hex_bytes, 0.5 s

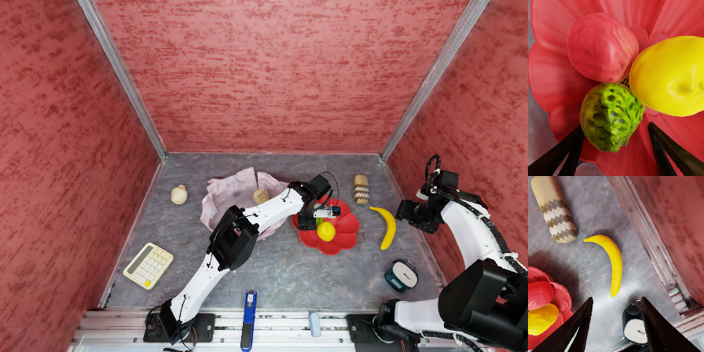R 495 654 341, 16 95 28, 86 0 -51, 59. L 182 749 402, 28 94 19, -6 21 -98, 82. Camera 798, 1 77 63, 100 -1 0

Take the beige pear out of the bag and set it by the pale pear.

8008008008008008005EB75D6FB4AF8197FD60B000
